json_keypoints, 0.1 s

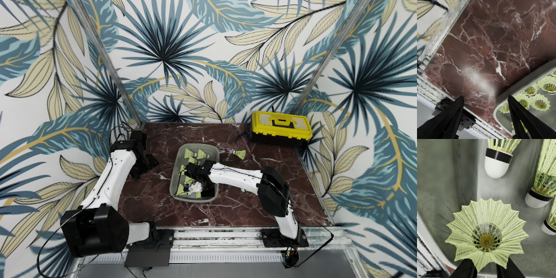R 199 46 49, 1 -4 -100, 100 4 0, 25. L 261 344 159, 12 11 -99, 70 -72 0, 74. Camera -43 58 798, 62 -2 -78, -1 -100 2
{"right": {"points": [197.8, 51.4, 168.8, 176.0, 45.4, 48.9, 221.1, 47.2, 49.1]}, "left": {"points": [246.8, 330.2, 277.4, 293.7, 310.3, 159.1, 228.3, 377.3, 159.0]}}

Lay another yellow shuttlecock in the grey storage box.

{"right": {"points": [195.4, 59.9, 152.5, 178.4, 58.7, 32.6, 210.5, 60.3, 32.4]}, "left": {"points": [247.2, 330.2, 277.6, 294.0, 310.3, 159.2, 228.3, 377.4, 159.2]}}
